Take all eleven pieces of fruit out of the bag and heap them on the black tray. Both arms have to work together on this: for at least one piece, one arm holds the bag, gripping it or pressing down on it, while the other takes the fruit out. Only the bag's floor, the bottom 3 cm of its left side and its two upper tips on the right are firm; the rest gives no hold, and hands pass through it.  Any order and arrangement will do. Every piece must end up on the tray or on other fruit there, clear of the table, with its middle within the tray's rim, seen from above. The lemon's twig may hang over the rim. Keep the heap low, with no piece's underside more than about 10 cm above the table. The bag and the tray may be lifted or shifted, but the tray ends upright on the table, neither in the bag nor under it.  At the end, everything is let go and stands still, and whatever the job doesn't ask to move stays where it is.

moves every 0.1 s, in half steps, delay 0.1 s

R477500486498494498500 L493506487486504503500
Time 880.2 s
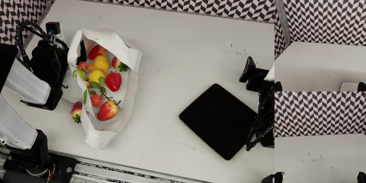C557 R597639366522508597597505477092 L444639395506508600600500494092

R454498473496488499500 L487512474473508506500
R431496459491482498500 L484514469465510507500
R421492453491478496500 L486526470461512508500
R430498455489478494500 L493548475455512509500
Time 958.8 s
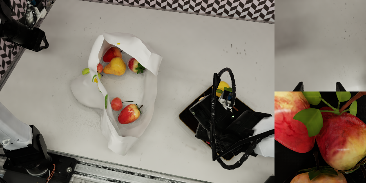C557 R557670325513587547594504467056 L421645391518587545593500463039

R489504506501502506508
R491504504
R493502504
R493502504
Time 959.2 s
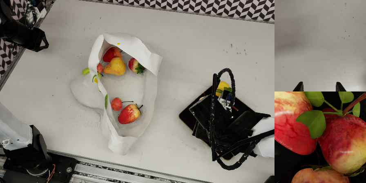C557 R557670326512587548594505467065 L421645391518587545593500463039

R493484495
R492464489
R492432471
R490402459
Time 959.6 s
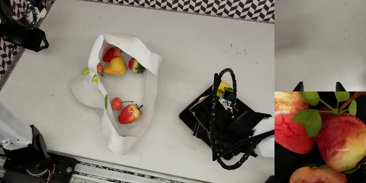C557 R557669325512587547594506465065 L421645391518587545593500463039

R465394456504496501500
R449402457503496495500
R440434473502498489500
R439456492504500489500
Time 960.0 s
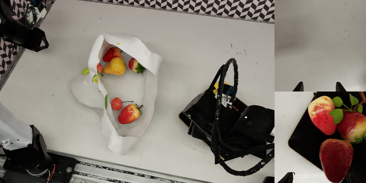C557 R547653320505586551595512471065 L421645391518587545593500463039

R440470506508502490500
R461476508509502494500
R452474516512498498507
R441472520512494500507
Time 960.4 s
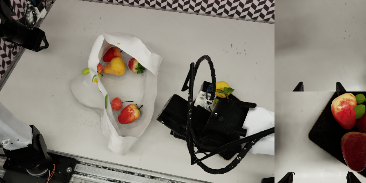C557 R537650320508585552596508473067 L421645391518587545593500463039

R419470524513490502500
R435474521511492502500
R435474523509490504507
R429476524509486504507
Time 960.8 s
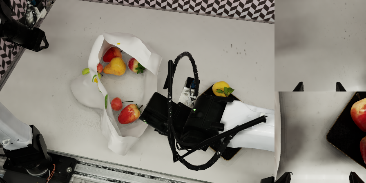C557 R528648323506584555597509476073 L421645391518587545593500463039

R410474528509480504500
R429480520507482503500
R427480521505480505507
R423482524502478508507
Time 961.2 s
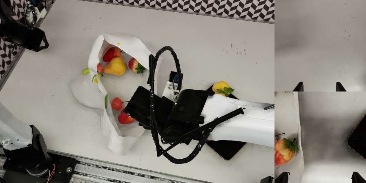C557 R518647327501582557598511482079 L421645391518587545593500463039

R404482529498474511500
R425486521498478509500
R425490523496476509500
R424494528494474511500
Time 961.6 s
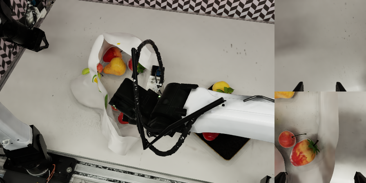C557 R507647330493583556599514491084 L421645391518587545593500463039

R408494541493472514500
R406502549491470516500
R409506553489466518500
R413510554490464520500
